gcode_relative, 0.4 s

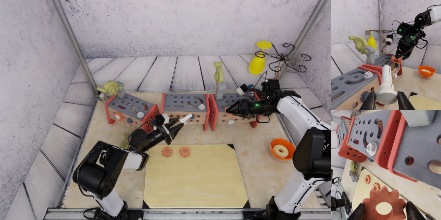R 414 -193 199, 27 77 -59, 30 -64 -70, 50. L 327 56 230, 49 -85 19, -86 -51 -2, 26. Camera -125 94 848, 65 2 -76, 1 -100 -2

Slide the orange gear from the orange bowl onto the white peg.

T1 G91 G1 X-11.1 Y87.6 Z32.9 A14.9 B6.1 C13.1 S37.0
T2 G91 G1 X12.9 Y-15.9 Z4.3 A-0.2 B-0.7 C0.3 S9.4
